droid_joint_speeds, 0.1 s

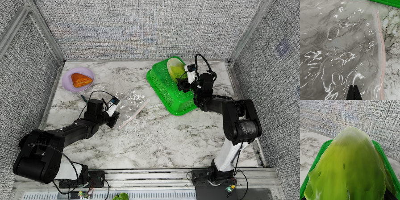R joints 6 108 53 37 -23 -6, 501 -190 143, 84 46 -28, 48 -88 0, 76. L joints -15 83 28 10 17 17, 318 167 54, 57 -47 -68, -63 -77 0, 0. Camera -106 13 894, 52 -2 -85, -2 -100 2

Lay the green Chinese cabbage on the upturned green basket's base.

[0.00, 0.00, 0.00, 0.00, 0.00, 0.00, 0.60, 0.01, 0.00, 0.00, 0.01, -0.02, -0.01, 1.00]
